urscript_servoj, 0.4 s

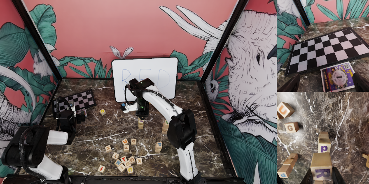R joints 36 119 113 -85 0 -52, 320 -79 152, -1 -2 -100, 100 -6 -1, 29. L joints 0 92 22 45 -20 7, 380 351 85, 87 31 -40, 23 -95 -23, 93. Camera -120 -50 893, 64 -1 -77, 1 -100 2
servoj([0.6210, 2.0684, 1.9706, -1.4849, -0.0021, -0.9044]) # right
rq_move(174) # right
servoj([-0.0056, 1.6001, 0.3809, 0.7902, -0.3424, 0.1188]) # left
rq_move(0) # left

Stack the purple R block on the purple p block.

servoj([0.6125, 2.0568, 1.9066, -1.4215, -0.0024, -0.9096]) # right
rq_move(255) # right
